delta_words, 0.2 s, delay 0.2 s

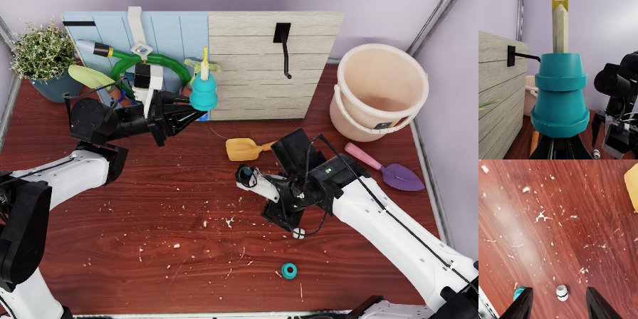R 115 734 252, -24 96 11, 41 0 91, 52. L -44 575 390, 97 -17 15, 12 -18 -98, 11. Camera 861, 5 90 44, 100 -5 0

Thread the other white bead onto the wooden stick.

R right 56 down 57 near 21 tipnear 11 ccw 7 tipright 29 close 1 L right 0 tipaway 0 close 11
